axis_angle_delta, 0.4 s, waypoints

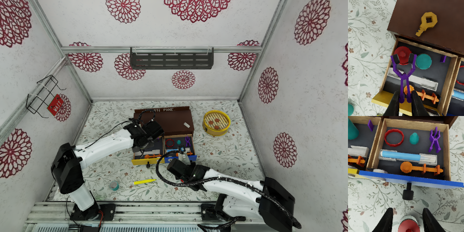R 195 -120 102, 63 13 -76, 20 -98 0, 39. L 290 92 150, 43 21 -88, 37 -93 -3, 16. Camera -139 -87 894, 64 1 -77, 0 -100 -1

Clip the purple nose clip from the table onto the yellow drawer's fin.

right position: 0.0 0.0 0.0; gripper: 4.0
left position: 2.4 -5.2 -3.1; rotation: -0.18 0.00 -0.98 11.9; gripper: 1.5
